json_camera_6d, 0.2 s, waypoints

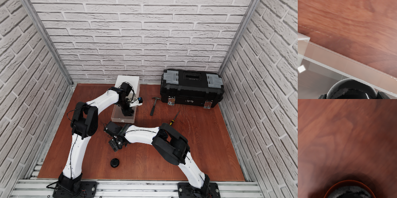R -173 255 906, -26 37 89, 75 -51 43, 72. L -129 88 1028, 22 51 83, 35 76 -55, 50. Camera 884, 1 -63 -78
{"right": {"position": [-0.173, 0.255, 0.906], "rotation": [-0.611, -0.779, 0.141, 0.747, -0.508, 0.428], "gripper": 0.072}, "left": {"position": [-0.129, 0.088, 1.028], "rotation": [0.910, -0.414, 0.007, 0.348, 0.756, -0.554], "gripper": 0.050}}

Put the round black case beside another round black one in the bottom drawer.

{"right": {"position": [-0.172, 0.252, 0.907], "rotation": [-0.611, -0.780, 0.135, 0.746, -0.510, 0.428], "gripper": 0.072}, "left": {"position": [-0.129, 0.088, 1.028], "rotation": [0.911, -0.413, 0.008, 0.348, 0.758, -0.552], "gripper": 0.038}}
